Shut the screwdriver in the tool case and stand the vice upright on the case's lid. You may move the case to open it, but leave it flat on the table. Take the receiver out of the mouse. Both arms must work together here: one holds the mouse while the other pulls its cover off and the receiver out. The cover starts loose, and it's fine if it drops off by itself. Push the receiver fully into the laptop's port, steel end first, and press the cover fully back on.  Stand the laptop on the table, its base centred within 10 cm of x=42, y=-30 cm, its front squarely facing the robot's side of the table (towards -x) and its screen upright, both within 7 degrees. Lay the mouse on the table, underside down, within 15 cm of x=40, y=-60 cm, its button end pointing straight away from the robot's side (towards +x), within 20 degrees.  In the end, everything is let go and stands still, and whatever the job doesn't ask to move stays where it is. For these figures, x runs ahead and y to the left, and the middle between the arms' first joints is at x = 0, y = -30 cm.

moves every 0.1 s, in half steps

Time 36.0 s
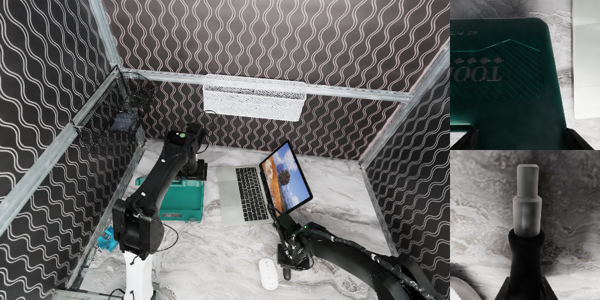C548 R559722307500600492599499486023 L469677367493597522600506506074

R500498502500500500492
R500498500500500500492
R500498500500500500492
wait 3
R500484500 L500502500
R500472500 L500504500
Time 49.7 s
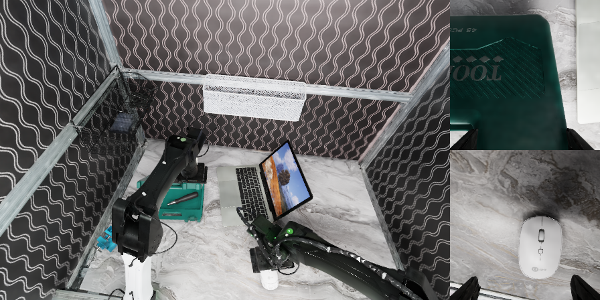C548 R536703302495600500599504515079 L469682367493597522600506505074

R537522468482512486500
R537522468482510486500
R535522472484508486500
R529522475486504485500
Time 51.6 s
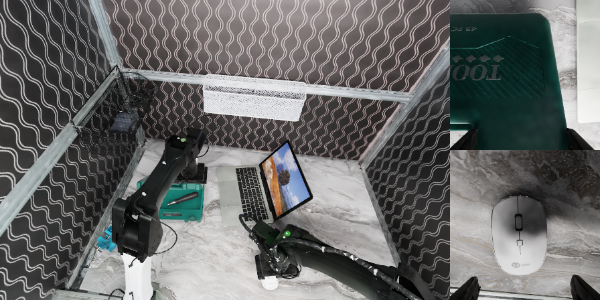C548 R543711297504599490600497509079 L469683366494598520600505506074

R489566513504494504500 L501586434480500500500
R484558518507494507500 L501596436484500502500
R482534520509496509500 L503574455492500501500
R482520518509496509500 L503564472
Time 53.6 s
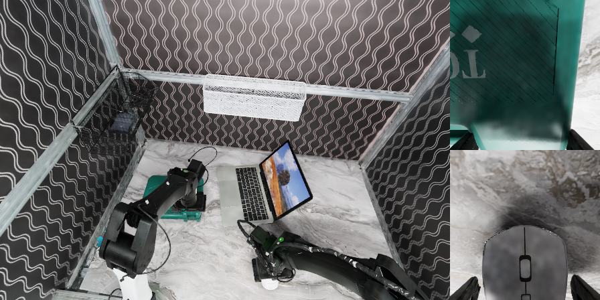C548 R541721299502600493599499511079 L468708352494599515600506505074

L503536490494500503500
L503530490494500501500
L501514494
L501514492
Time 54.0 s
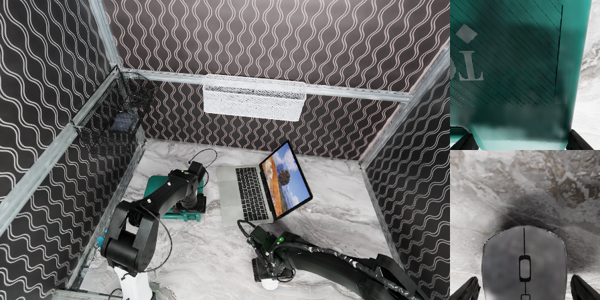C548 R542721299502600493599499511079 L468710352494599514600506505074

L501514492
L501514492
L501514492
L501514492
L501514492
L501514492
L501514492
L501514492
R500498500500500500494 L501514492
R500500500500500500494 L501514492
R500500500500500500488 L501514492
R500500500500500500488 L501514492
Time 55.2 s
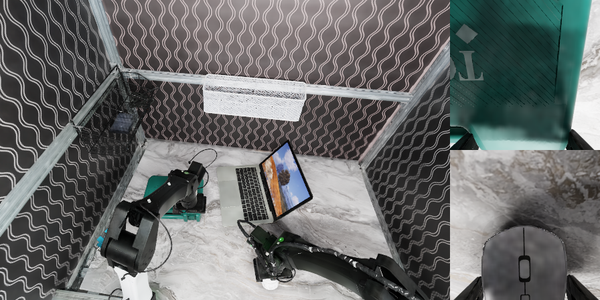C548 R542721299502600493599499511067 L468710352494599514600506505074

R500498500500500500488 L501514492
R500498500500500500488 L501514492
R500498500500500500488 L501514492
R500500500500500500488 L501514492
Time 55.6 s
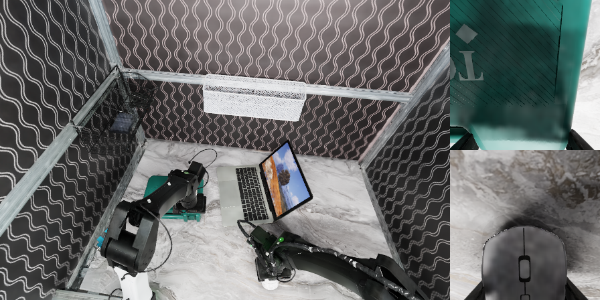C548 R542721299502600493599499511058 L468710352494599514600506505074

R500500500500500500494 L501514492
R500500500500500500494 L501514492
R500500500500500500494 L501514492
R500500500500500500504 L501514492
L501514492
L501514492
L501514492
L501514492
L501514492
L501514492
L501514492
L501514492
L501514492
L501514492
L501514492
R500496500 L501510494
R500490500 L500506496
R511484507498500504500 L500504498498500500500
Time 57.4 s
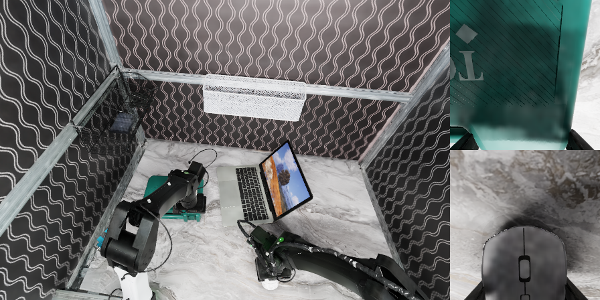C548 R542721299502600493599499512058 L468710352494599514600506505074

R521478512499502508500 L500500500
R545478523500506516500 L500500500500500500515
R562482529500506520500 L500500500500500500515
R551488523500504520500 L500500500500500500509
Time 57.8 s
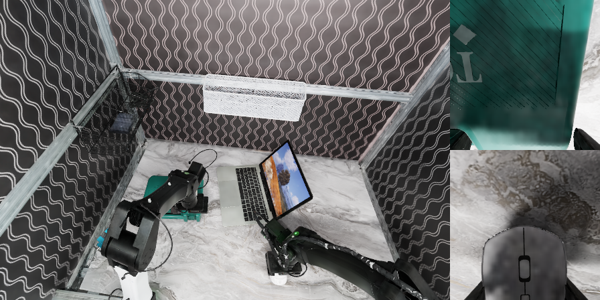C548 R551719303498600492600503505058 L468711352494599514600506506088

R545492529502500518500 L500496500
R544494533504498520500 L500496500
R544494535504498518500 L500496498
R553494540508498515500 L500488498
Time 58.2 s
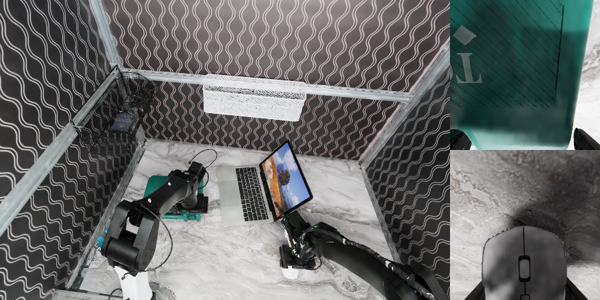C548 R562719307492599492600508500058 L468711352494599514600506506088

R553492542507496513500 L500480498
R548494537507494513500 L500476500
R553492540507496511500 L490462499500502500500
R555492544509496509500 L481450496500504500500
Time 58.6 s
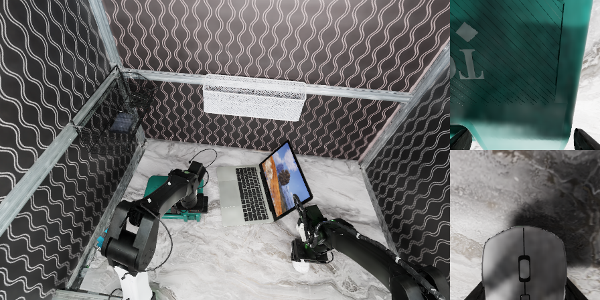C548 R573719312489599494599510498058 L468709351493599512600506505088

R549492545509496507500 L477446494500506500500
R550492551509496505500 L452448485498512500495
R553492559509496505500 L429448478496516500495
R551494559506498503500 L423454474496518500495
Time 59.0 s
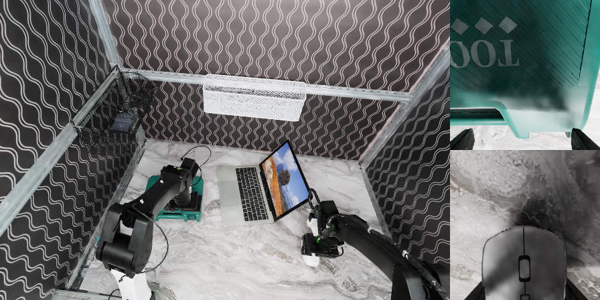C548 R583719318489599496599511495058 L461705350493599510600507503083

R553494557506500501500 L420464467494522503495
R550494555504500498500 L421474458490524503495
R556494554502500496500 L415480455489526505495
R539496542 L438482465492522503495
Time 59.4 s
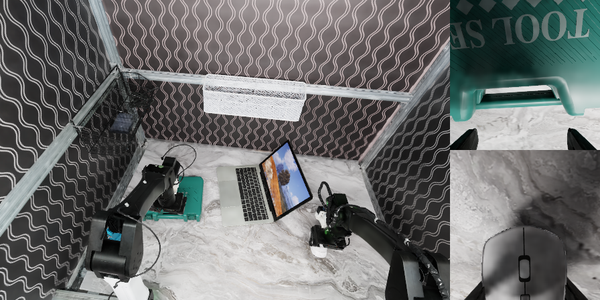C548 R592719325491600497599509493058 L448703347491599506599509495076

R540496538499500494500 L438482465494522503495
R540498538495502492500 L434480463494524505495
R549496547495504490500 L417480459493524507495
R538498538497504492500 L436480467494520505495
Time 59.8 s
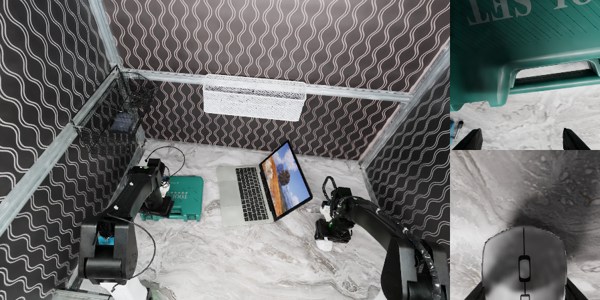C548 R599719331495600495599505491058 L437702343490599503599510488069

R529498527495504492500 L436482465493522507495
R518498518493502495500 L432482463491524507500
R519498524493502495500 L415482457491524509500
R514500521 L434480465493520509500
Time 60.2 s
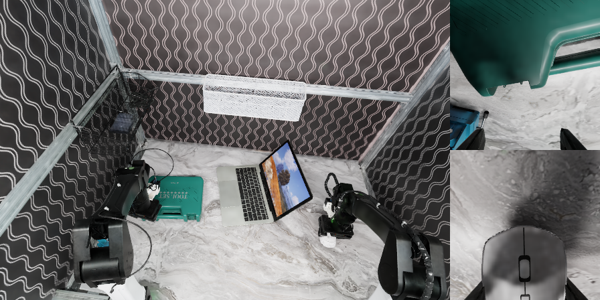C548 R603719333499600493599501490058 L426702339488599499597512481065

R507500513 L436480463491522509500
R503500508 L432480463489524509500
R503500508 L417480459487524511500
R501500510 L434480465491520509500
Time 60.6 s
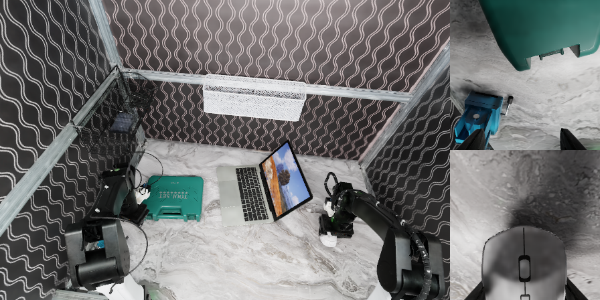C548 R604719333499600492599500490058 L415701335484599495595514473065

R501500508 L442480470489520509500
R501498506 L449482473489520507500
L447482474489516507500
L449482477491514507500
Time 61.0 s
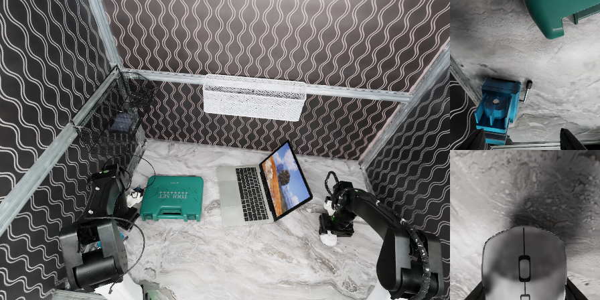C548 R604718334499600492599500489058 L407700332480598492593516466065

L458484483491514507500
L468488485492512505500
L472488487492510503500
L475488489492508503500
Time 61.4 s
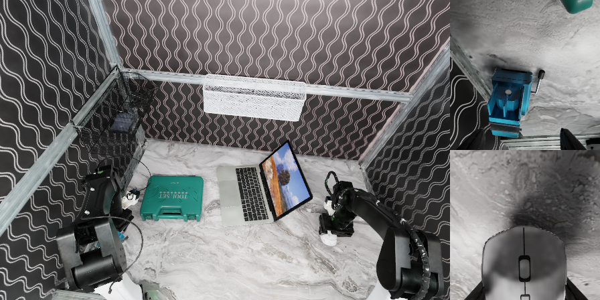C548 R604718334499600492599500489058 L403699331478597491591517462065

L475488489492506503500
L477488488492506503500
L476488487494506503500
L481488488494506503500
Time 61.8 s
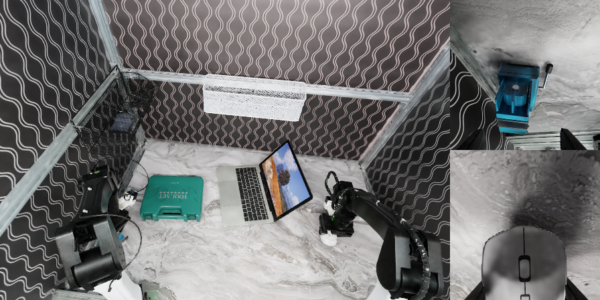C548 R604718334499600492599500489058 L400699330476597489590517460065

L485488492496504502500
L491488493
L493488495
L493490495
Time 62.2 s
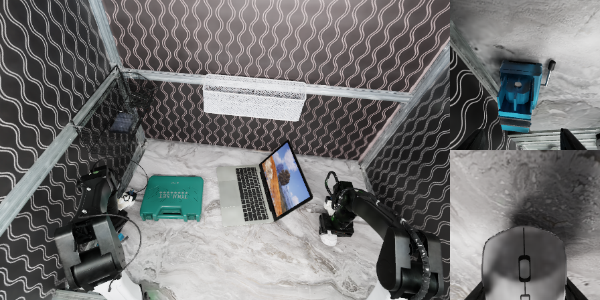C548 R604718334499600492599500489058 L399699329476596489589518459065

L493490495
L493490495
L498492496
L500496496
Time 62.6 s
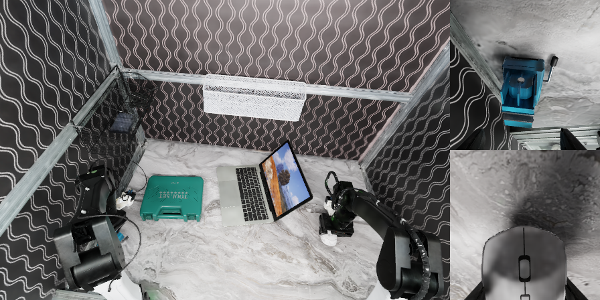C548 R604718334499600492599500489058 L398698329475596488589518458065

hold
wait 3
L496508498500500496500
L492520497499502492500
L485536496498504486500
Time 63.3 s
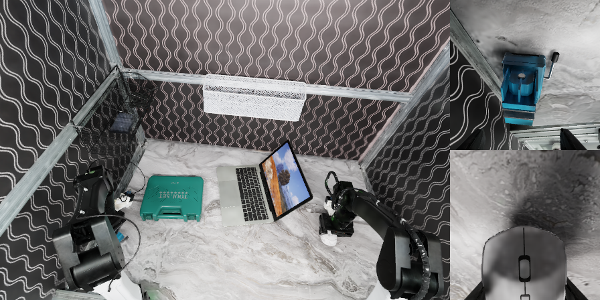C548 R604718334499600492599500489058 L397698328476596487589516458065

L485550496498504484500
L490556499498506484500
L498548502500506486500
L501540506503506490500
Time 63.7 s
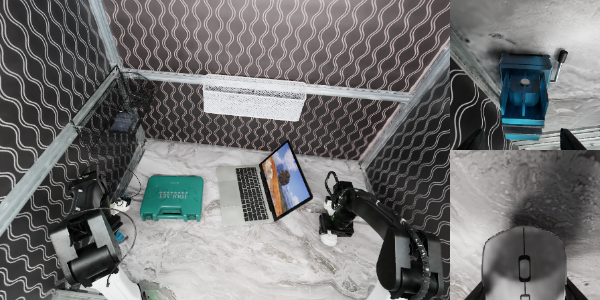C548 R604718334499600492599500489058 L394704326481597485589511456065

L503536506503504492500
L502536504501502492500
L502538502501502492500
L502536502501502492500
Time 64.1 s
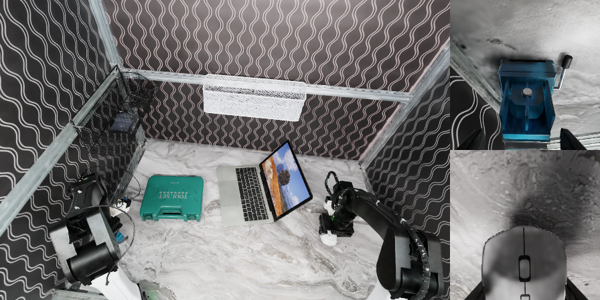C548 R604718334499600492599500489058 L393707326483597485589509455065

L504534502501502494500
L504534504501500494500
L506528503
L506524503
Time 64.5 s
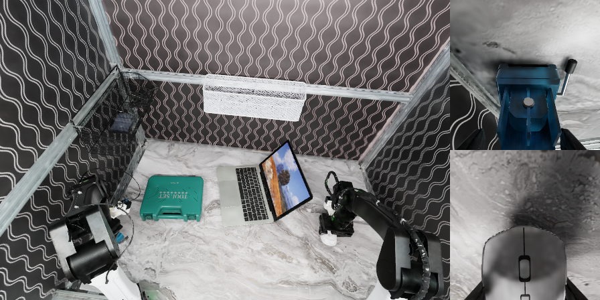C548 R604718334499600492599500489058 L393709326483598485589508455065

L508518501
L508518501
L508518501
L508516501
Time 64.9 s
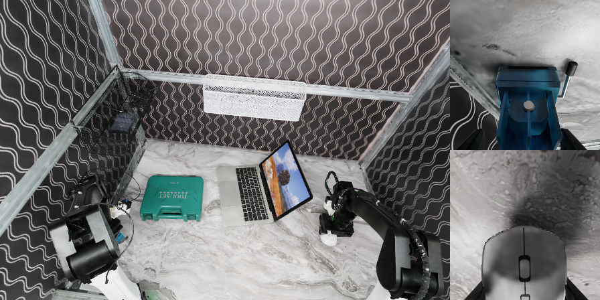C548 R604718334499600492599500489058 L393710326484598486589508455065

L506514501
L504508502
L502504502
hold
